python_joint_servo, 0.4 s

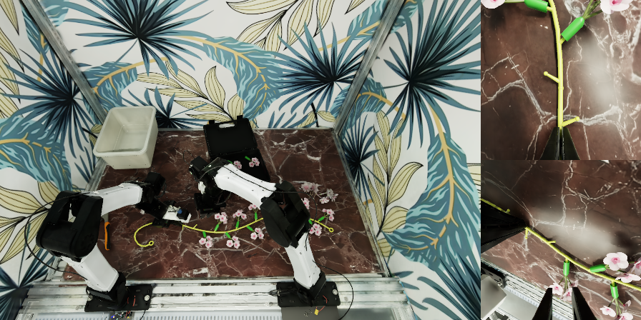R joints 46 119 99 -65 -20 31, 246 39 89, -21 29 -93, 24 -91 -34, 20. L joints -15 101 52 -41 33 92, 244 145 14, -15 -53 -83, -96 29 -1, 4. Camera -99 -74 880, 60 -2 -80, -2 -100 1
right.servo_j([0.806, 2.077, 1.726, -1.140, -0.349, 0.541])
right.gripper.move(0.020)
left.servo_j([-0.255, 1.758, 0.908, -0.713, 0.584, 1.611])
left.gripper.move(0.004)

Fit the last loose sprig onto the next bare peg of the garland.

right.servo_j([0.746, 2.254, 2.006, -1.331, -0.152, 0.284])
left.servo_j([-0.260, 1.758, 0.933, -0.776, 0.588, 1.644])
left.gripper.move(0.000)
